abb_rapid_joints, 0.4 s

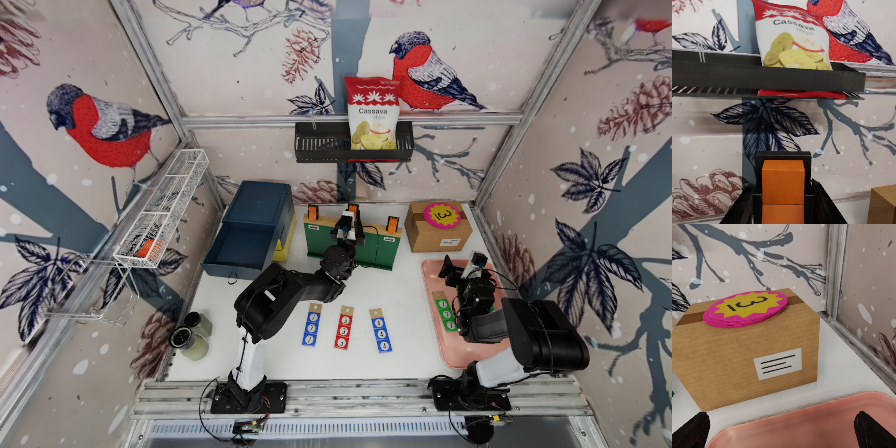R joints -4 89 11 70 8 6, 362 -353 127, 97 -20 -15, -22 -97 -9, 96. L joints -41 115 60 75 -28 8, 450 9 271, 94 -20 29, -22 -98 3, 34. Camera -116 61 899, 64 0 -77, -1 -100 -1
T_ROB_R: MoveAbsJ [-3.7,88.7,10.8,70.1,8.2,6.3], vmax, fine, tool0;
T_ROB_R: g_MoveTo 95.6;
T_ROB_L: MoveAbsJ [-41.2,115.0,60.1,75.0,-27.9,7.9], vmax, fine, tool0;
T_ROB_L: g_MoveTo 33.7;

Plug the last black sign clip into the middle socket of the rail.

T_ROB_L: MoveAbsJ [-40.8,116.6,59.7,74.9,-28.0,8.6], vmax, fine, tool0;
T_ROB_L: g_MoveTo 23.1;
